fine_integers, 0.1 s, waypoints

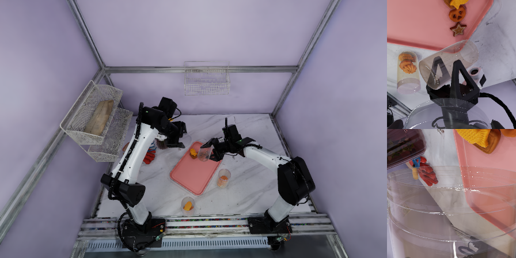R 328 -4 148, 10 82 -56, -54 -43 -72, 64. L 309 107 296, 18 -46 -87, 95 -13 27, 66. Camera -118 67 899, 63 -1 -78, -2 -100 0
32834,-406,14818,-20709,6729,2144,6381,30906,10665,29585,20386,16714,-2126,6567

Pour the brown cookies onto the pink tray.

33892,693,16132,-20545,2772,-2323,5043,30919,10691,29573,20322,16850,-2146,5039
